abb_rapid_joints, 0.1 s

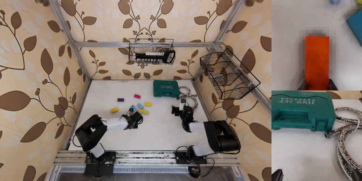R joints 5 86 18 41 7 2, 367 -292 70, 90 -4 -44, -3 -100 2, 93. L joints -50 93 44 -25 -18 -46, 239 104 17, 41 -1 -91, -2 -100 0, 28. Camera -127 59 889, 63 1 -77, 1 -100 -1
T_ROB_R: MoveAbsJ [5.2,85.9,18.3,41.5,7.0,1.5], vmax, fine, tool0;
T_ROB_R: g_MoveTo 92.8;
T_ROB_L: MoveAbsJ [-49.7,92.8,44.5,-25.0,-17.6,-45.9], vmax, fine, tool0;
T_ROB_L: g_MoveTo 27.9;

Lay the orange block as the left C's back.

T_ROB_L: MoveAbsJ [-49.7,92.8,44.5,-25.0,-17.7,-45.9], vmax, fine, tool0;
T_ROB_L: g_MoveTo 40.7;
